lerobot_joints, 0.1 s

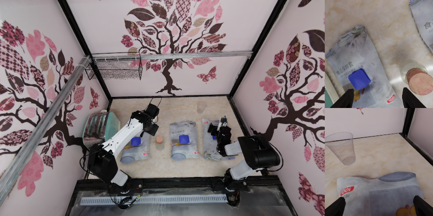R joints 4 91 15 56 16 7, 363 -324 93, 92 -21 -33, -23 -97 -2, 92. L joints -31 87 76 -61 -11 -2, 298 161 181, 35 2 -94, -43 -88 -18, 66. Camera -139 61 914, 64 1 -77, -2 -100 -3
{"right_j1.pos": 4.2, "right_j2.pos": 91.2, "right_j3.pos": 14.6, "right_j4.pos": 56.0, "right_j5.pos": 15.8, "right_j6.pos": 7.4, "right_grip.pos": 100, "left_j1.pos": -30.6, "left_j2.pos": 87.4, "left_j3.pos": 75.8, "left_j4.pos": -61.3, "left_j5.pos": -10.7, "left_j6.pos": -1.7, "left_grip.pos": 72}

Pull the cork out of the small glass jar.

{"right_j1.pos": 4.2, "right_j2.pos": 91.2, "right_j3.pos": 14.6, "right_j4.pos": 56.0, "right_j5.pos": 15.8, "right_j6.pos": 7.4, "right_grip.pos": 100, "left_j1.pos": -37.0, "left_j2.pos": 98.3, "left_j3.pos": 87.7, "left_j4.pos": -77.5, "left_j5.pos": -1.6, "left_j6.pos": -0.3, "left_grip.pos": 72}
